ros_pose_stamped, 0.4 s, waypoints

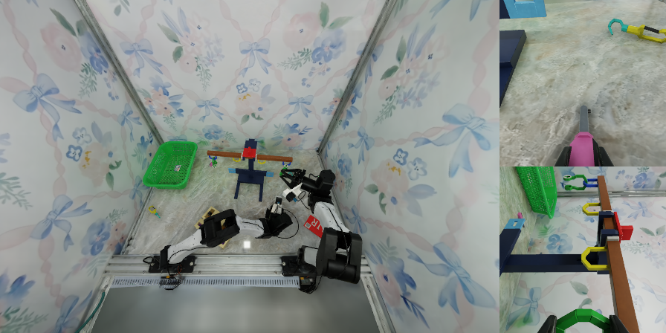R 331 -212 278, 50 86 -2, 2 1 100, 37. L 298 -208 27, 92 -21 -33, -23 -97 -1, 20. Camera -121 -56 898, 63 0 -78, 0 -100 0
right_pose: {position: {x: 0.3314, y: -0.2121, z: 0.2781}, orientation: {x: 0.191, y: 0.688, z: 0.677, w: 0.177}}
right_gripper: {position: 0.0370}
left_pose: {position: {x: 0.2983, y: -0.2083, z: 0.0270}, orientation: {x: 0.811, y: -0.096, z: 0.574, w: 0.062}}
left_gripper: {position: 0.0196}

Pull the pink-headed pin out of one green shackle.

right_pose: {position: {x: 0.3442, y: -0.2142, z: 0.2790}, orientation: {x: 0.192, y: 0.688, z: 0.677, w: 0.179}}
right_gripper: {position: 0.0262}
left_pose: {position: {x: 0.2983, y: -0.2085, z: 0.0265}, orientation: {x: 0.811, y: -0.094, z: 0.574, w: 0.060}}
left_gripper: {position: 0.0086}
